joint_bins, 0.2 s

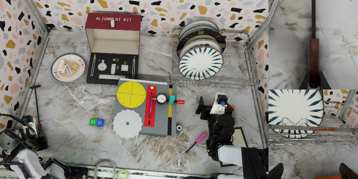R joints 3 88 10 61 8 -1, 351 -310 88, 96 -9 -26, -8 -100 5, 93. L joints 60 51 17 -33 16 36, 136 438 19, 46 18 -87, 35 -94 -1, 17. Camera -7 22 887, 43 2 -90, 8 -100 1

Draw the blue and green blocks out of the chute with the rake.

128 128 128 128 128 128 255 129 128 128 127 126 130 88
